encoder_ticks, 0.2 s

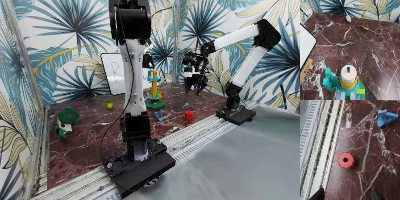R joints 37 68 46 -56 -33 -58, 121 -99 133, -20 55 -81, 98 17 -13, 58. L joints -24 90 73 -25 47 32, 328 21 252, 15 -87 -47, -98 -19 3, 33. Camera -301 462 349, 77 -53 -36, -57 -82 0
2465,2819,2575,1414,1671,1393,58,1775,3075,2883,1761,2581,2409,33

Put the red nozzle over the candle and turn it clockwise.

2664,2734,2426,1645,1880,1726,58,1775,3079,2892,1761,2579,2415,33
